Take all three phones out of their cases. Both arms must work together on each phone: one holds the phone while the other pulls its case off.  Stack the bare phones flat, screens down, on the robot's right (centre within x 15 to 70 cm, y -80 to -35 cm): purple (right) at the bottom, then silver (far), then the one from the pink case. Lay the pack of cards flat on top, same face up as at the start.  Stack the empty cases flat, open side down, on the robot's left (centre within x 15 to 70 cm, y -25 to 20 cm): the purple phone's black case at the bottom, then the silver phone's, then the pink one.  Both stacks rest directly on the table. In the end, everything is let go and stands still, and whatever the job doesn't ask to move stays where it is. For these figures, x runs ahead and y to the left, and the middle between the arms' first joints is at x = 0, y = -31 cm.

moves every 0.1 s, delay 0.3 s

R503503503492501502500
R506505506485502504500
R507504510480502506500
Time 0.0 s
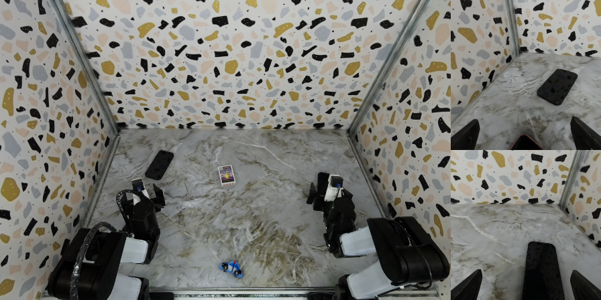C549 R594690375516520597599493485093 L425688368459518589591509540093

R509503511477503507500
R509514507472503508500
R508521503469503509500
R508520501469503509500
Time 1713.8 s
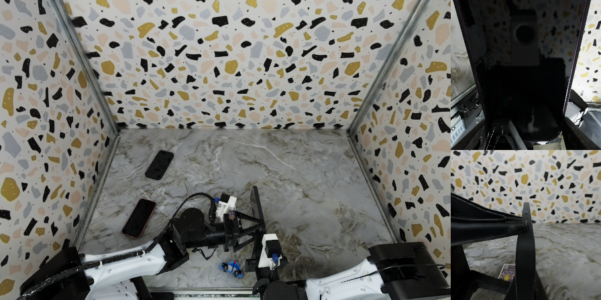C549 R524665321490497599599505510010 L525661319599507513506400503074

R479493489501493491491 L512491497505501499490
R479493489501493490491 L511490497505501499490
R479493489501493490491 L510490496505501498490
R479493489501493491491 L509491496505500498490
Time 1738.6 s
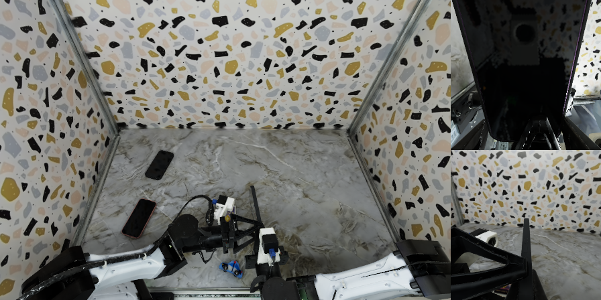C549 R522654320489497599599496511009 L523659318599497514497400498074

R490504496500495500492 L492506496498496502490
R493503498500496500492 L492504497498496501490
R495502499500496499493 L491504498498495501490
R498502501500497499493 L494504499498496500490
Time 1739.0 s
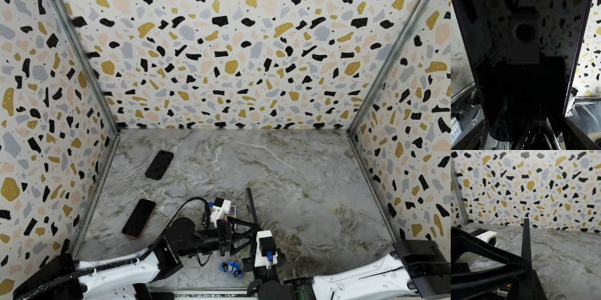C549 R520655318487497599599498513009 L521660316599499515499400498074

R500502501 L496504500499497500490
R502503501 L498504500
R503503502 L498504500
R502502501 L499504499
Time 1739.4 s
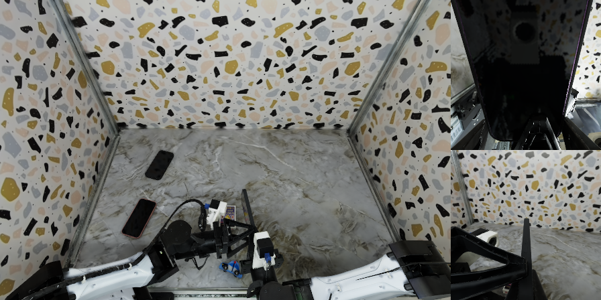C549 R518655318483497599599498517009 L519660315598499518499400499074

R502502501 L499503499
R502501501 L499502499
R503500501 L499502500
R503500501
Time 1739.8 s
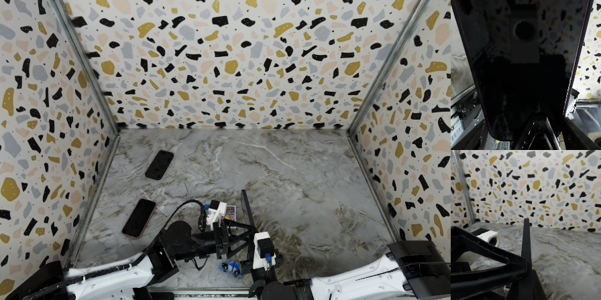C549 R518655318482497598598499518009 L519660315598500519500400499074

R503500502
R504500502
R504500501
R504500501
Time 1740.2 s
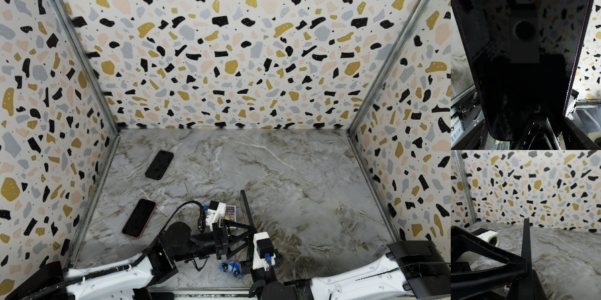C549 R517656318481497598598498519009 L519660315598499519499400499074

R502500510500501499493 L498502509499499500490
R500501519 L496502518499498501490
R497501526500499499493 L495502525499497501490
R496501528500498500493 L495502527
R497500528500498500493 L496501527499498501490
R498500528 L497500528
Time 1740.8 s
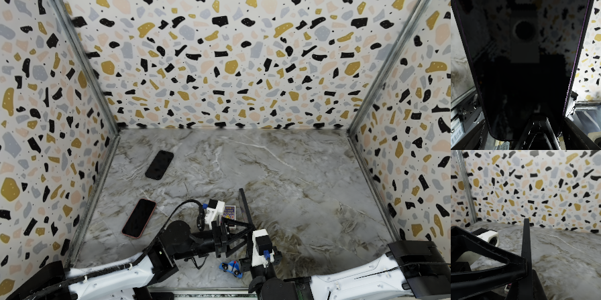C549 R516656320479498598598498521008 L518661318598499521499400499074

R498499528500499500493 L497499528499499501490
R498499529 L497499529499498501490
R497499529500499500493 L496499528
R497498529500499500493 L496498529499498501490
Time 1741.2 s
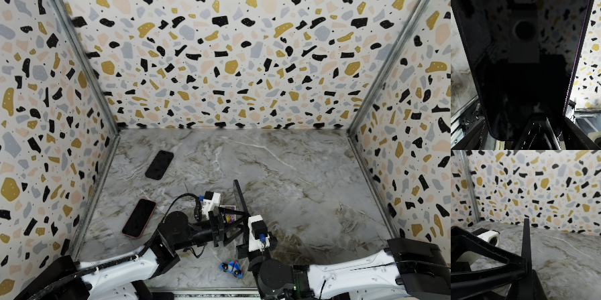C549 R514657329475499597597498525008 L516662327597499525499400500074

R497498530 L496497530
R497497530500500500493 L496497530499498501490
R497497530500499500493 L495497530
R496497530 L495496530499498500490
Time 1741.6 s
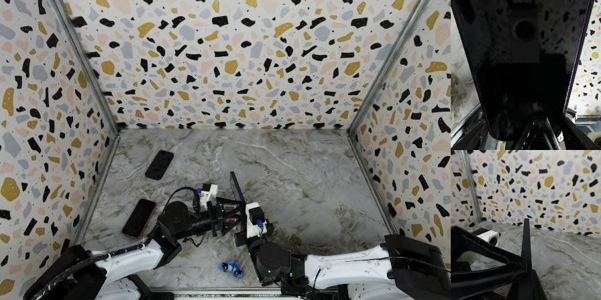C549 R513658337471499596596499529008 L514663335596500529500400501074

R496497531500499500493 L495496531499498500490
R496497531 L495496531499498500490
R498497522 L497495522
R498496521501501500493 L497495521
